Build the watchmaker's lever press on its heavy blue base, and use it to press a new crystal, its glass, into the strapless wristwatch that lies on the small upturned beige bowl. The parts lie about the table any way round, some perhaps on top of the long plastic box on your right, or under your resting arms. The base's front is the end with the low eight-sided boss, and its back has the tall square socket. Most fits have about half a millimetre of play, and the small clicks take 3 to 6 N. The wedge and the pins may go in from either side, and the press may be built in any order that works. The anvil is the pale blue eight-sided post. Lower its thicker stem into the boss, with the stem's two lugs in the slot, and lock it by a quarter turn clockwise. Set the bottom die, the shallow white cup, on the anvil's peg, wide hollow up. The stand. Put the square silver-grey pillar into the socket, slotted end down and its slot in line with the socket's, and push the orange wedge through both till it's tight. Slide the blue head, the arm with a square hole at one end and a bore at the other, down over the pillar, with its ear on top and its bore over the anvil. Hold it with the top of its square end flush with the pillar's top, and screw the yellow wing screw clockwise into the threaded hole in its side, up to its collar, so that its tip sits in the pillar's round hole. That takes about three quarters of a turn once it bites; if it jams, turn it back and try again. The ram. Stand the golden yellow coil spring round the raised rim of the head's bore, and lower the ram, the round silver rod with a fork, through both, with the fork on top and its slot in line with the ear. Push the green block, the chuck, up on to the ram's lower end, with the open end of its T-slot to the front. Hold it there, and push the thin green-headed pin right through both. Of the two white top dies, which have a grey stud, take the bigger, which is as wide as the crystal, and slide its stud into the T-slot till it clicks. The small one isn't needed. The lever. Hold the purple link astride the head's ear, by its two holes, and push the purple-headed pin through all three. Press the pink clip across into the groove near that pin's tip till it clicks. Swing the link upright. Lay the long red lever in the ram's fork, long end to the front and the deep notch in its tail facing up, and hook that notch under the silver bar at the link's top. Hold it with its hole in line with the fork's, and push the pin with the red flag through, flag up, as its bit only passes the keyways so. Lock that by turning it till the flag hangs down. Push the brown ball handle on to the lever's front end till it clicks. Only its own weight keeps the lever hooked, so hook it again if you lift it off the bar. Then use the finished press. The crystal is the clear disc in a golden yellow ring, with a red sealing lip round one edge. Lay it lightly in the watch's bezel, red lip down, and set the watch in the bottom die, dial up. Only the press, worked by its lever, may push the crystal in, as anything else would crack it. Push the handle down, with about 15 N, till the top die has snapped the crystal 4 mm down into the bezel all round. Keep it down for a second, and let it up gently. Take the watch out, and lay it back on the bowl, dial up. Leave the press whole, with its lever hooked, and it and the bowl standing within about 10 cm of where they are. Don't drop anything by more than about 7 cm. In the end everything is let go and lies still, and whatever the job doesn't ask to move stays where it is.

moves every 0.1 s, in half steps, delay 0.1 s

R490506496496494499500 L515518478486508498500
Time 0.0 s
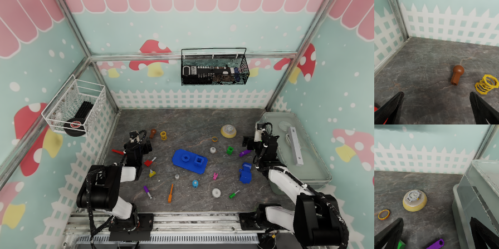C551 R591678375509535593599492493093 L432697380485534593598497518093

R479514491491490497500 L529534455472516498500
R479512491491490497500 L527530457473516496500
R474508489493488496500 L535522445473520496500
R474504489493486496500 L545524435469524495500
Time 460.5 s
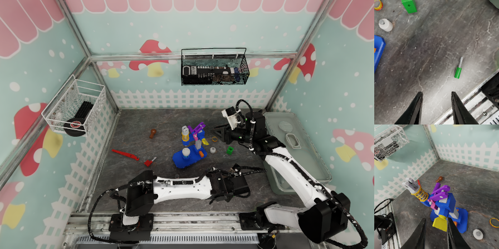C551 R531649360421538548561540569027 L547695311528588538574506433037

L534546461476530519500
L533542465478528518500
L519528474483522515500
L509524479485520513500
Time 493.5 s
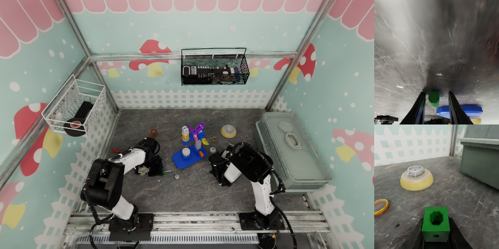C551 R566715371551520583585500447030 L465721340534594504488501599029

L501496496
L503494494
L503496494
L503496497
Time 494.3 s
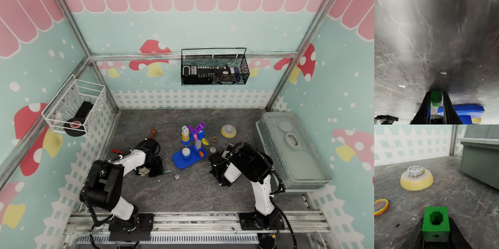C551 R566715371551520583585500447030 L465721339534594504487500599013

L499496501500500500494
L499494501501500499494
L500496503
L500496503
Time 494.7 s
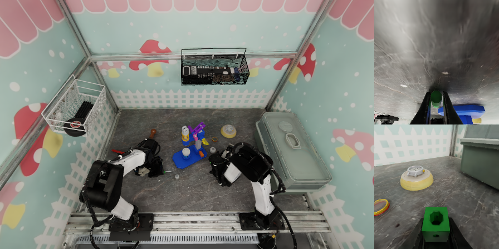C551 R566715371551520583585500447030 L465721339534594504487501599013

hold
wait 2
R499484501499498499490 L500484494499502501490
R497468503496496496490 L497466486496502502490
R490448502497486497490 L500450492501512499490
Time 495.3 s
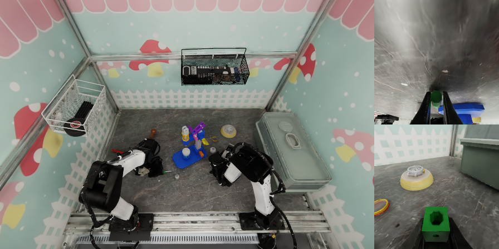C551 R566715371551521583585500447030 L465721339534594504487500599013

R484438502497478497490 L504438504510520493490
R466442489496464496490 L510438518518532490490
R449446481496456496490 L515438525522540485490
R429454471497452497490 L518442536524542484490
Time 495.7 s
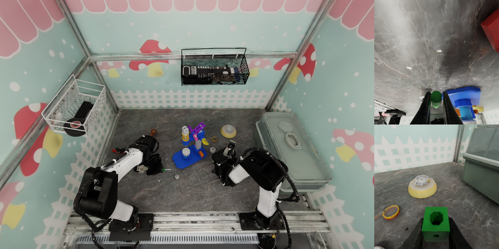C551 R565704370544520587589498455030 L465712339536593506496495600013

R414458465499452499490 L521446545525542482490
R421468469500460500490 L521456539522536485490
R423476468499464499490 L522464543519534485490
R423482465497466497490 L524470545515532487490
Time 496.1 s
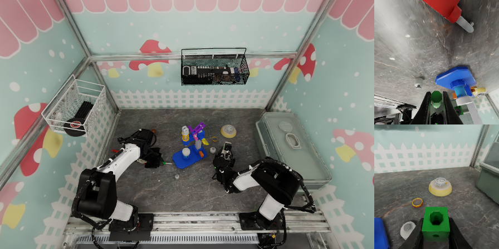C551 R554697365525520595597499475030 L468704346543590510513483598013

R420484462497466497490 L522470552515532487490
R418484461499466499490 L525468557518532487490
R418484461499466499490 L525468557519532485490
R414484462499466499490 L527470559519532485490
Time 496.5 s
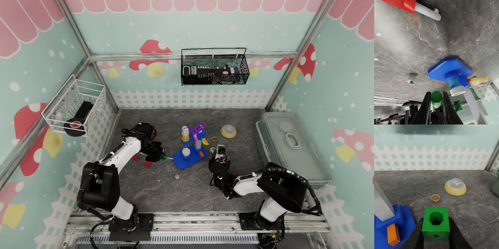C551 R542694358509520598600498491030 L470699353548587510526475593013

R410482464499464501490 L527472559518532487490
R406478468500464503490 L527472562518532487490
R400472471502462504490 L527472562518532487490
R423474482502470504490 L521480545514524488490
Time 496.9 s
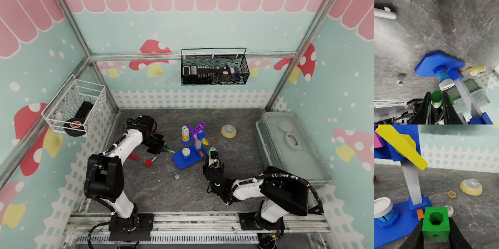C551 R531693352495521598600496506030 L473695361553584511536466587013

R420474482502468504490 L522482543512524487490
R413474484502464504490 L524480548514528486490
R405472481502460507490 L525478557517530485490
R398474488503454508490 L530474567521534484490
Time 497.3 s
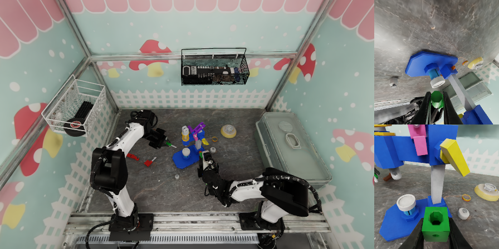C551 R521691349481521596598496520030 L476692368558581510544459580013

R400480498504450507490 L534470566524538481490
R415488513503454506490 L538470567526544481490
R433488524504462507490 L538472561528546480490
R450486535504476507490 L539476546528546480490
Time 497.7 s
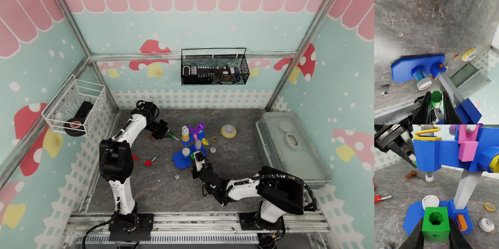C551 R509690347462522590592496540030 L481687380564576509553448567013

R457488539506486508490 L539478534528546480490
R456486538504490510490 L537484516526542481490
R459488541504492510490 L536488506526540481490
R467484529504492510490 L527496498518528484490
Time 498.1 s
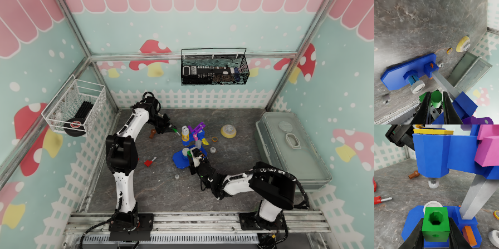C551 R505692353457523587589496545030 L486683387571570505561435546013

R471484528506492508490 L521498498512520487490
R472486526506492508490 L520502500510516490490
R470486529506494508490 L518504498507512490490
R472484523504494510490 L516506498505510491490
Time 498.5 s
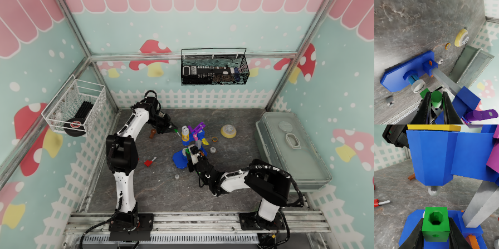C551 R503693357456523587589496546030 L487682386573568503562431537013

R475484520504494510490 L516506498503508491490
R478484520504496510490 L516504501503508491490
R477488525506496508490 L516502501503506491490
R478488526506496508490 L514502502503506491490
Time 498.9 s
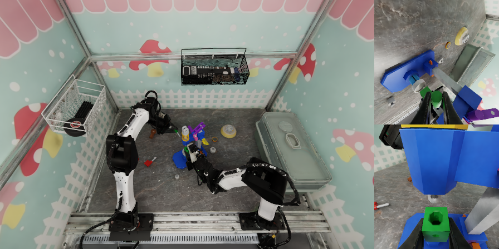C551 R501692359456523587589496546030 L487682385574567502562430535013

R479486522506496508490 L514504502501506493490
R481484517506496508490 L513504504503504494490
R480482512504496510490 L510506504
R482482510504496510490 L506506506
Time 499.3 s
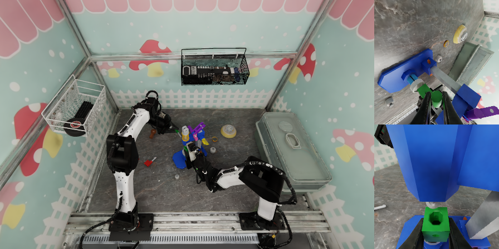C551 R501693361457523587589496545030 L488682385575566501561429534013

R483484509506496508490 L503506503
R485484510506496508490 L499506501
R487486507504496507490 L499504499
R492488506503496506490
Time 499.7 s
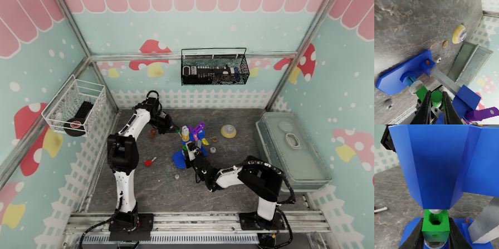C551 R499692362455521587589497546030 L489682386576565502561428533013

R496492502
R497496500
hold
hold
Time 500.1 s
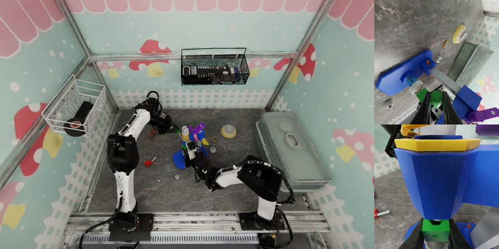C551 R498691362454519587588499547030 L489683385576565501561428533013

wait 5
R503502500499502499490
R503502500497502497490
R503496500
R503490500
R503486500
R503482500
